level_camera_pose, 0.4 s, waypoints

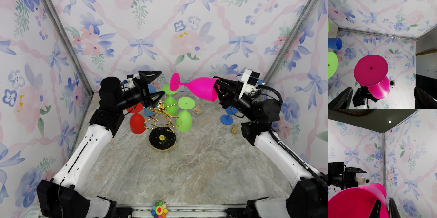R 180 427 467, -77 -41 48, 51 5 86, 13. L -18 453 481, 84 -3 54, -10 -99 9, 92. Camera 902, -1 78 62, 100 1 0
R545607367423459548551505586013 L495613370584497554490401509092

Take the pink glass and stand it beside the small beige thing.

R554616386429498570570506571000 L495619372580521556530405493092
